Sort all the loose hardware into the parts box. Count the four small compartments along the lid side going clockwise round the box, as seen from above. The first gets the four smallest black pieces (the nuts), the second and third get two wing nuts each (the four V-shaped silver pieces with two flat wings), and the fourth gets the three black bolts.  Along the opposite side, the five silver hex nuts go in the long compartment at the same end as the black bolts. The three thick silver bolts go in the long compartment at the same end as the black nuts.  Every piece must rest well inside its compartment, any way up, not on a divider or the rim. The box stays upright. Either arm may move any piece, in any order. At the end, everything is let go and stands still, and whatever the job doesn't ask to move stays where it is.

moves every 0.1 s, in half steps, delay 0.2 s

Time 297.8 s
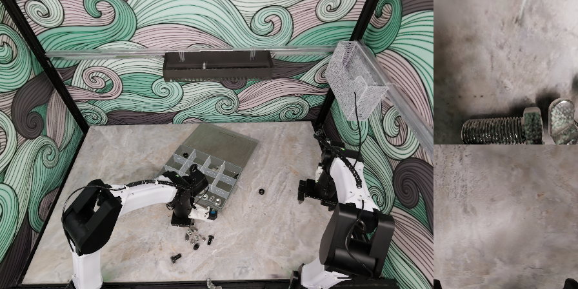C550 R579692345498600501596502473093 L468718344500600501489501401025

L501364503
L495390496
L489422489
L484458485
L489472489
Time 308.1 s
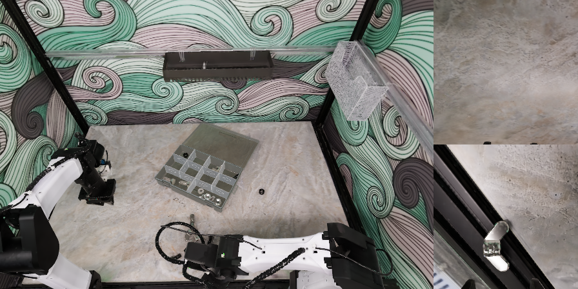C550 R494706292484599499555510583042 L402694347499600499600501506031

R465496495504494506500 L502498494
R465496495504494506500 L502498496
R465496495504492506500
R471496497504494506500
R477494499504496506500
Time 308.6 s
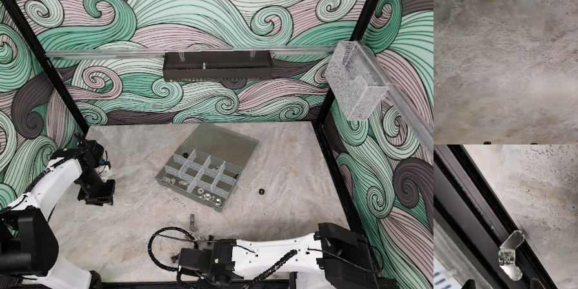C550 R491707290483599499551510586042 L402693346499600498600501505031

R480494501504498506500
R482494501504498506500
R482494501502498505500
R482494501
R484494502
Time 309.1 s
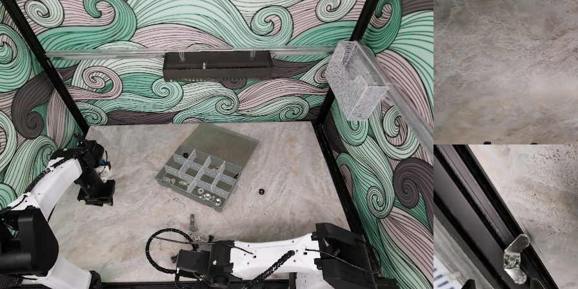C550 R490707289482598499550510586042 L402693346499600498600501505031

R488496502
R496500500
hold
hold
hold
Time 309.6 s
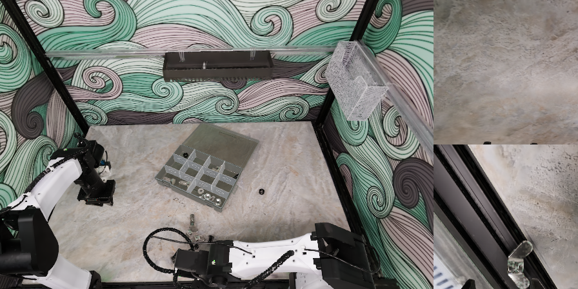C550 R488706290480598500549510586042 L402693346499600498600501504031

hold
R502512501500508496500
R504522502497518492500
R509536499496522488500
R512542498496524483500
R516544498497520481500
R520546497496514479500
R520536499498510484500
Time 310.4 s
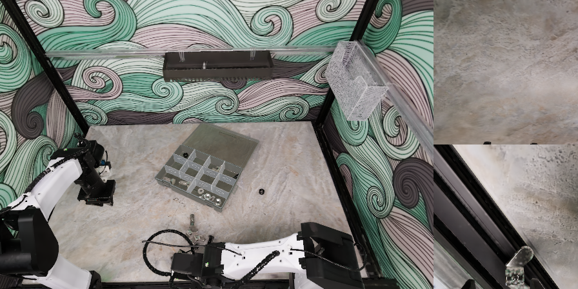C550 R488712290487599500556507583042 L402693346499600498600501504031

R517528500499508487500
R513516499499506493500
R511510500499506493500
R511504500500506496500
R513504499500506496500
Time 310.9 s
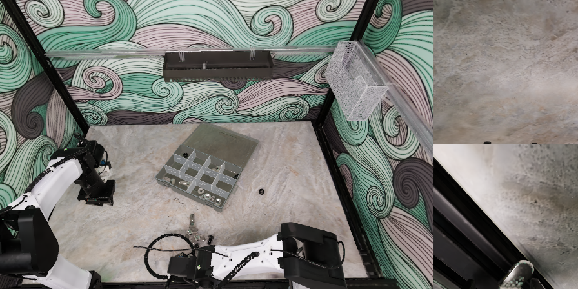C550 R490718289495600499558504581042 L402693346499600498600501504031

R511502500500506496500
R511502500500504496500
R511502500500504496460
R511504500500502496460
R509504499499502497482
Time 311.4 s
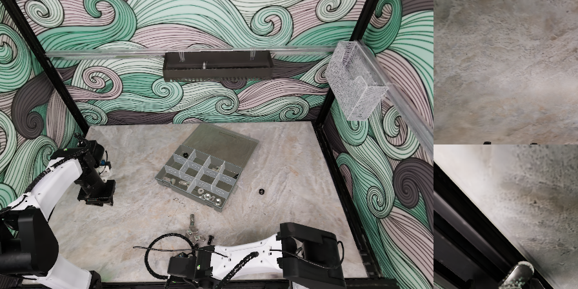C550 R490718289495600499559503580031 L402693346499600498600501504031

R509504499499502497482
R509468499499500497482
R509432499
R504394500
R496364500
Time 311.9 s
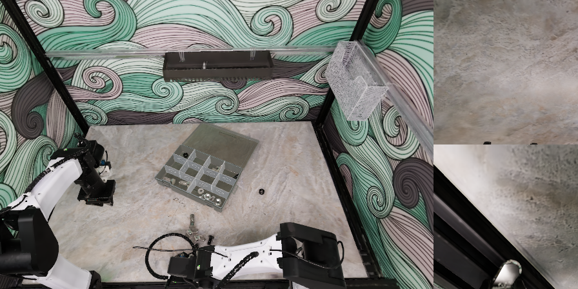C550 R491717289498600499560502580019 L402693346499600498600501504031

R503398499
R516446498
R525484497499500493490
R518492499499500493490
R506492500
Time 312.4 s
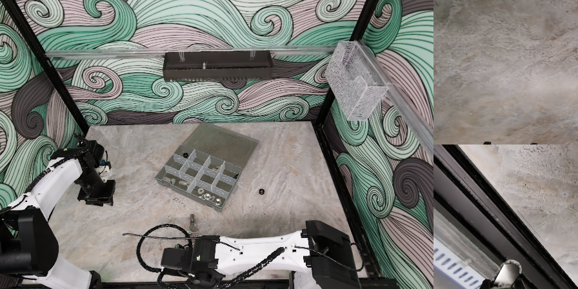C550 R489700289495600499560504580019 L402693346499600498600501504031

R502492501
R498492499
R496492500
R494492500
R494494500
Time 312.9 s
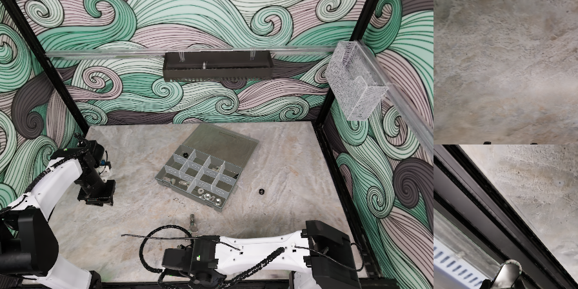C550 R491700289499600499561502580019 L402693346499600498600501504031

R496496500
hold
hold
R500496528503498503490
R501496556505496504490
R502494581507494505490
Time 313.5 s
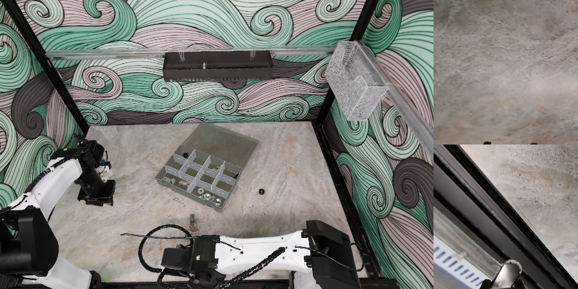C550 R491700289498600499561502580019 L402693346499600498600501504031

R499494588509490506490
R496494589510486506490
R494496588510486506490
R494498588511484505490
R494500590510484502490
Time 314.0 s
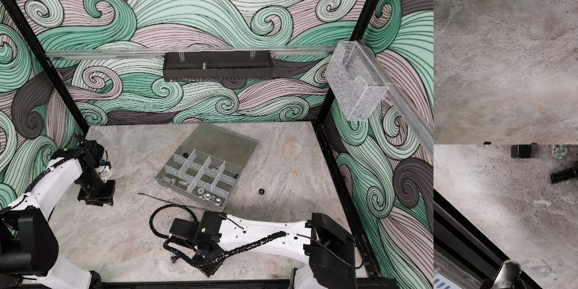C550 R493698304496600501562502579019 L402693346499600498600501504031

R494504590510484502490
R493508592511484500490
R496510591511486500490
R493508592510486502490
R493508592510486502490
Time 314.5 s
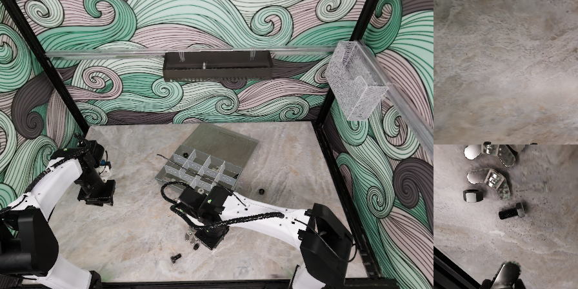C550 R493696322493600506559500581019 L402693346499600498600501504031

R492506594510486502490
R492506594510486502490
R492508594510486502490
R495508593511486500490
R495508593511486500490
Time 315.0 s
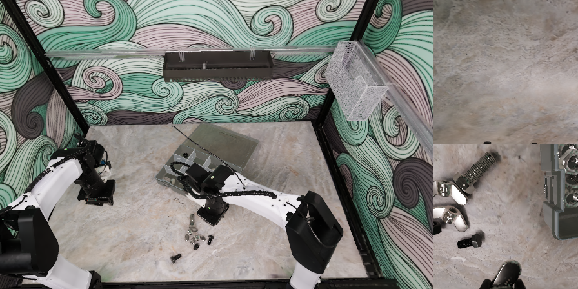C550 R493695339490599510556497583019 L402693346499600498600501504031

R494508595511488500490
R494508595510488502490
R496510595510488502490
R494510595510488502490
R494510595510488502490
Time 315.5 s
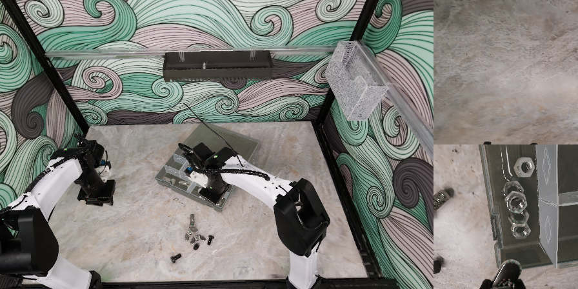C550 R493694357489598515553494584019 L402693346499600498600501504031

R492510594510488502490
R495510593508488501490
R495512593508490501490
R496514591506490500490
R498516585504490500490
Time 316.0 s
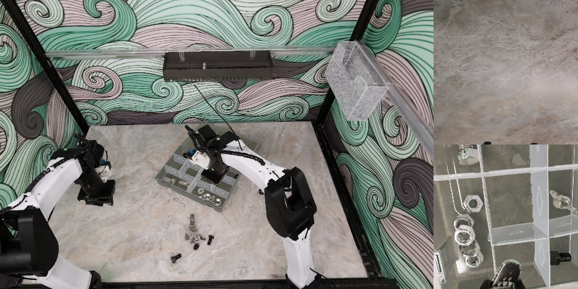C550 R493693375486597521551489586019 L402693346499600498600501504031

R499518582504490502490
R500520575502490501490
R500528565502490501490
R497534555500490500490
R495552533496490500490
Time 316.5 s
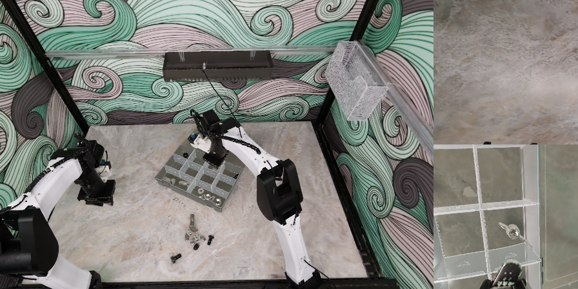C550 R494692394485595527549484586019 L402693346499600498600501504031

R495562524494492500490
R494572510490494498490
R493572508490496498490
R491566505492496499490
R491554507494496500490
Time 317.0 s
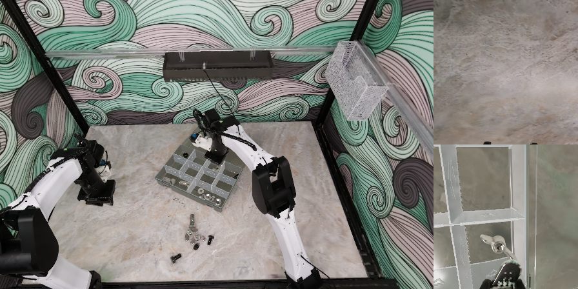C550 R495699398487596524546485588019 L402693346499600498600501504031

R491546507496496500490
R491546507495496502490
R491544507495498502490
R491542507
R491548505496498500490
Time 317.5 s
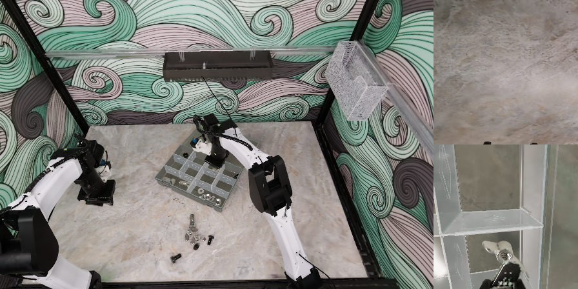C550 R495705398489597520545487588019 L402693346499600498600501504031

R494554504494498500490
R495554502492498499490
R495552502492498499490
R496552500492498499490
R497552497492498499490
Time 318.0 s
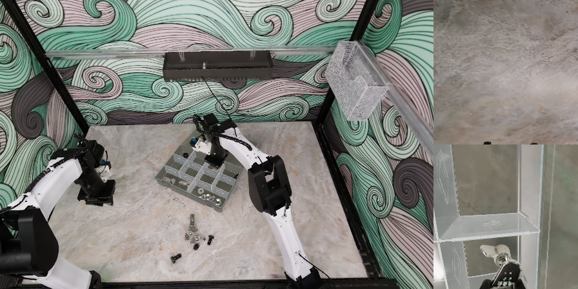C550 R495705399488597520545487588019 L402693346499600498600501504031

R498552495492498499490
R498552495492498499490
R499550493490498498514
R502546490490498498507
R503518493494498500505
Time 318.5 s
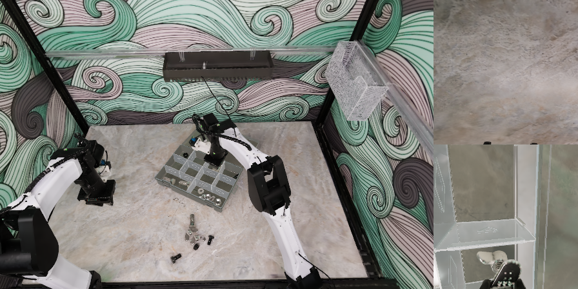C550 R494708400488597520545487588019 L402693346499600498600501504031

R505486498
R506484496
R504484495
R503484497
R503484499
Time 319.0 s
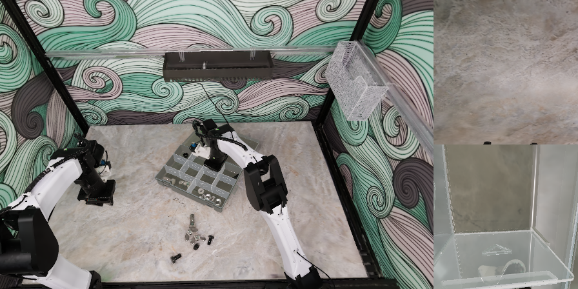C550 R494714399488598516544491589025 L402693346499600498600501504031

R503484499
R503484499
R503484499
R503486499
R503486499
R503486499
R501488503
R500490504
R499492508
R498494510506502500500
R495496511506502500500
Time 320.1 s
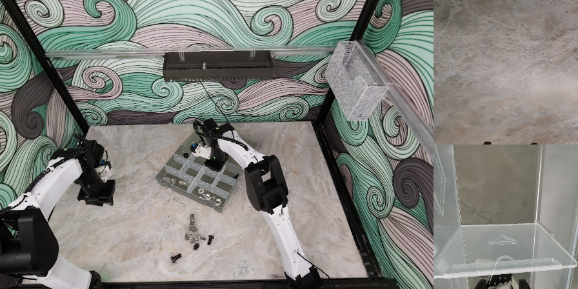C550 R494713398488598514544492590025 L402693346499600498600501504031

R496498509
R495500507
R495500507
R495500507
R493502506
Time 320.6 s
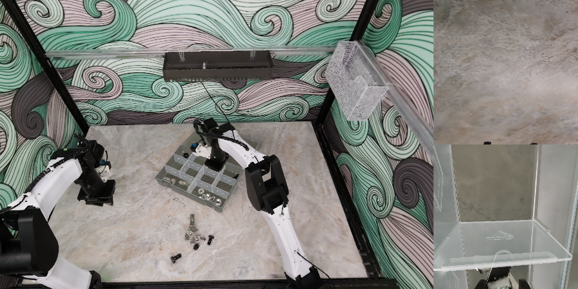C550 R495712398489598515544491589025 L402693346499600498600501504031

R494502504
R496502500
R496504498
R499504497
hold
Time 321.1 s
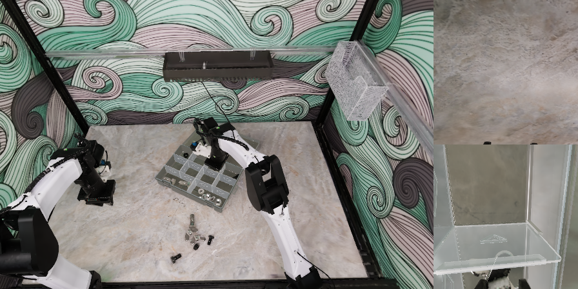C550 R495712399489598517544490589025 L402693346499600498600501504031

hold
hold
R497462501507498505500
R496422505514498508500
R489396495515490506509
R482386486512480503509
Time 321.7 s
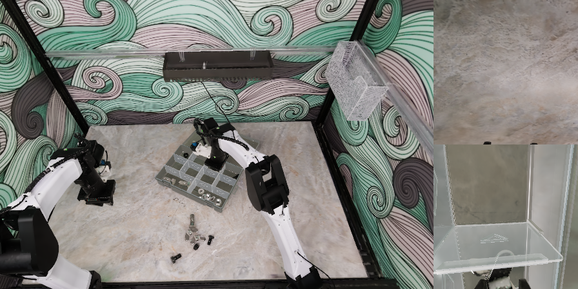C550 R495711399488598518545489589025 L402693346499600498600501504031

R476424458503472497505
R469466432497468492500
R467502407492464488500
R466518404492464488500
R468522414496466490500
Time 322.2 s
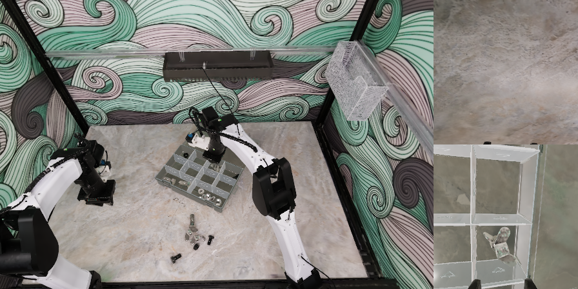C550 R491693394484596524536484592034 L402693346499600498600501504031

R467518426499468493500
R465514432502468494500
R462512433502466494500
R463514431502466494500
R462514429502466494500
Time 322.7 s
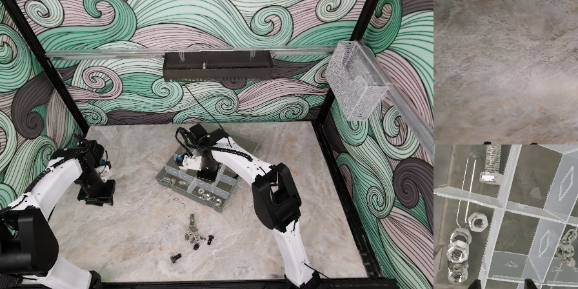C550 R486697375486598516517487598034 L402693346499600498600501504031

R465516427500468494500
R465516427500468494500
R467518428500468494500
R468520424500468494500
R470518425499468493500
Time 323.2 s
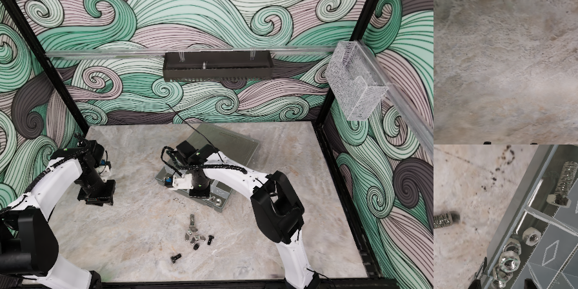C550 R479699359486598513497487599034 L402693346499600498600501504031

R468518424498468495500
R468518424498468495500
R471520423498468495500
R470520421498466495500
R469520423498466495500
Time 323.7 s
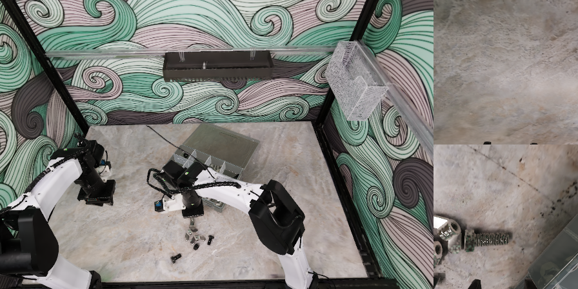C550 R472702343487599509478488597034 L402693346499600498600501504031

R470520421498468495500
R470522421496468494500
R481518445497476497500
R485516451497478497500
R486518454495480496500
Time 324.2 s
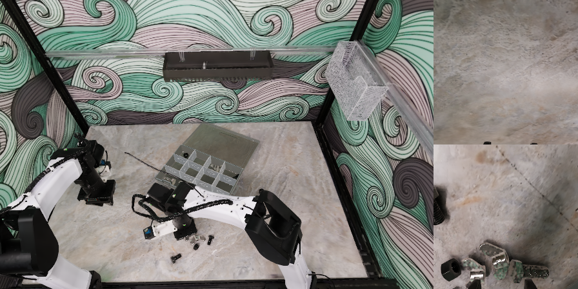C550 R466704327487599506460489591034 L402693346499600498600501504031

R485516451495478496500
R487514458495482496500
R490516461495484496500
R492516467495486496500
R494518467495486496500
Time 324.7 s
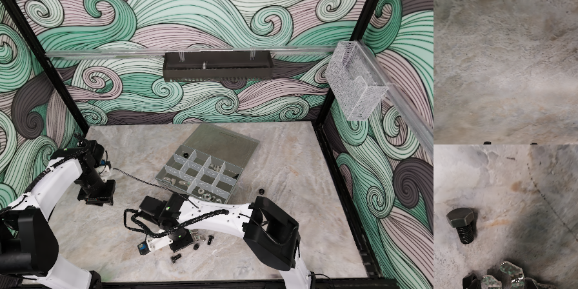C550 R463705319487599505451489587034 L402693346499600498600501504031

R494518467493486495500
R495520470494486493500
R496518472494488493500
R495520470494488493500
R494520472494488493500
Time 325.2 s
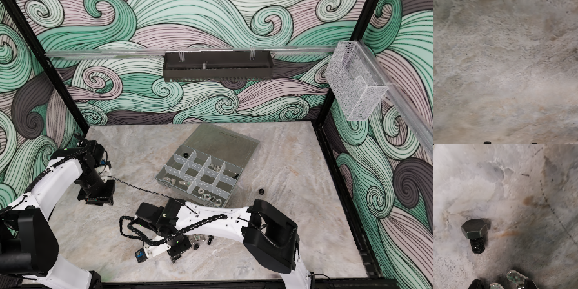C550 R461705316487599505447489584034 L402693346499600498600501504031

R498520478494490493500
R500520483494492493500
R501520487494492493500
R501520487494492493500
R501520487494492493500
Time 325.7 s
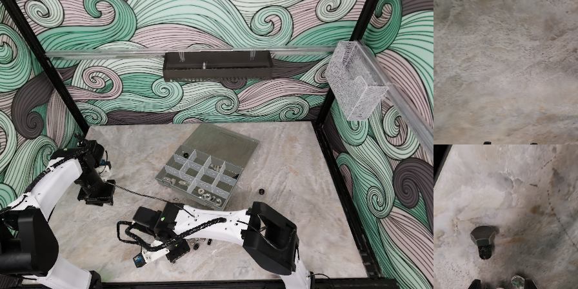C550 R461705313487599504445489583034 L402693346499600498600501504031

R501520487494494493500
R500520489494494493500
R501518492496496494500
R502512494
hold
hold
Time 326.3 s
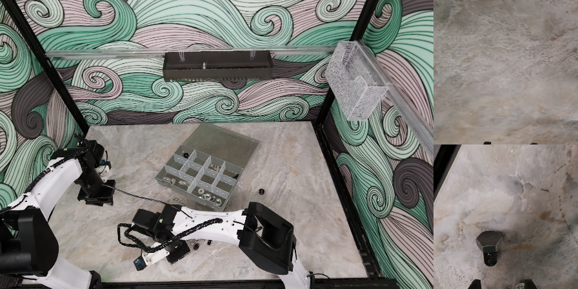C550 R461708312489599502442492581034 L402693346499600498600501504031

R497496501
R497496501
hold
hold
hold
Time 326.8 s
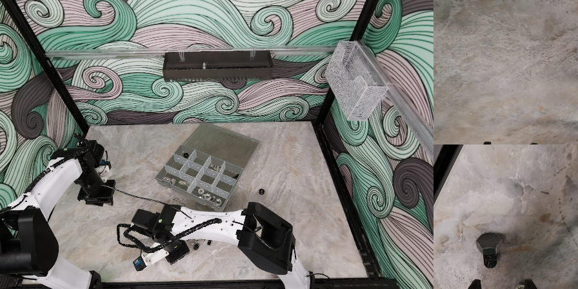C550 R460708312489599502442492581034 L402693346499600498600501504031

R506508502499494497500
R511516505498486495500
R514532503497484490500
R517546500495484485500
R520554499496488483500
R520552499496494483500
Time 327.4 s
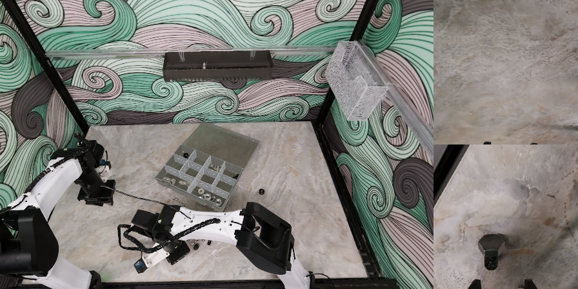C550 R461709311491600501437494578034 L402693346499600498600501504031

R517540500496496488500
R515532500496498490500
R512520503499500493500
R510512502
R509508504
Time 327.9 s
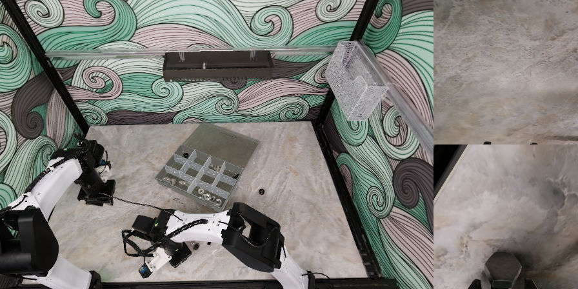C550 R463718311499600498434501575034 L402693346499600498600501504031

R509506504
R509506504
R509506504
R507506503499500497466
R508506501499500497466
R508506501499500497488
R508506501499500497488
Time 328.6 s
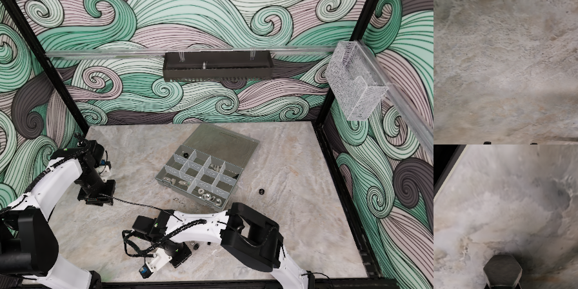C550 R463718310499600498434501575013 L402693346499600498600501504031

R508470501499500497488
R508434501
R506394500
R497360503
R497382501
R507416499
R514452497
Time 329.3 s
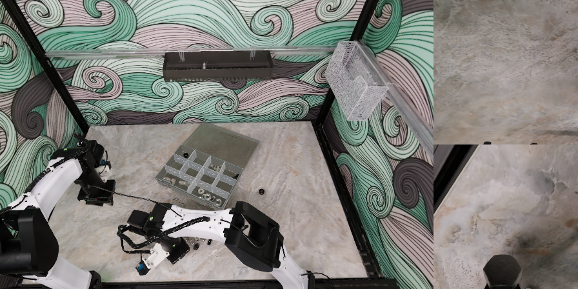C550 R462708311502600497434504575013 L402693346499600498600501504031

R509466499
R502468501
R495468502503502508490
R492472503503500508490
R490482503501500507490
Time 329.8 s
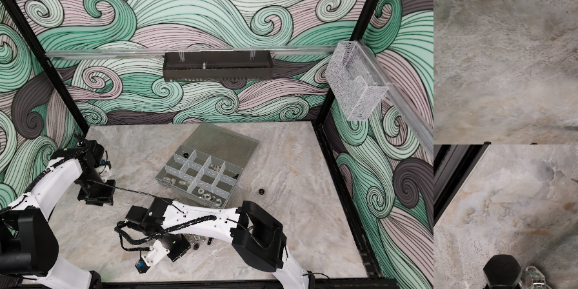C550 R465703310504600496434506575013 L402693346499600498600501504031

R495494502
hold
R500504500
R498504499
R498504499
R498504499
R498504499
R500504500
R500504500
R500504500
R500504500
R514502525502500501490
R527500550504500502490
R542500571506500500490
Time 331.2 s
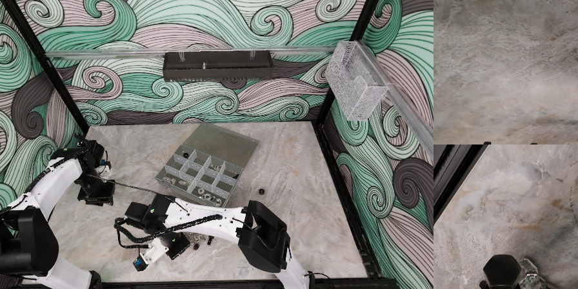C550 R464699311500600497434502575013 L402693346499600498600501504031

R546494577507498503490
R545488576511494505490
R543488576512492503490
R544488578512492503490
R546492579513492501490
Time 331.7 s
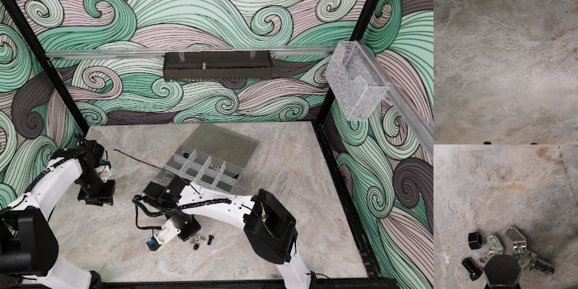C550 R471699325499600498435501576013 L402693346499600498600501504031

R548494580513492501490
R548492578513492501490
R546490579513492501490
R546490577513492499490
R546490579513492499490
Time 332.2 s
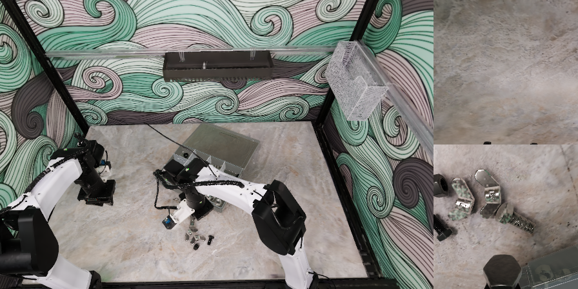C550 R480698341496600502435496576013 L402693346499600498600501504031

R543488580513492499490
R540488583514492502490
R538486587514492502490
R538492587513492499490
R536496586512494498490
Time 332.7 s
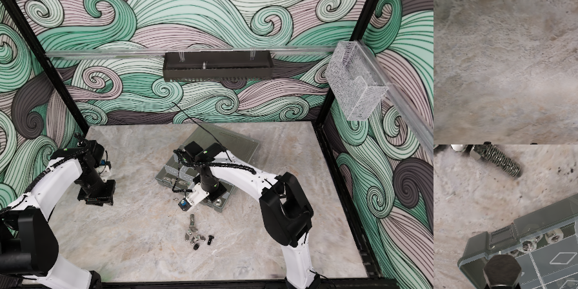C550 R490697355495600506434492575013 L402693346499600498600501504031

R536504586510494497490
R540510583508494497490
R540510583508494497490
R538508582508492497490
R534508581507492499490
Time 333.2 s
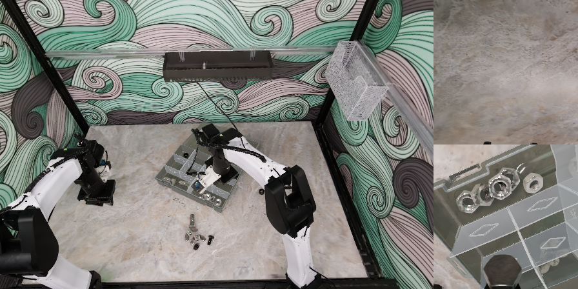C550 R499694371492599512434486574013 L402693346499600498600501504031

R534512576507494499490
R530520564505494498490
R526526554503494499490
R515540538499494497490
R508552529496496498490
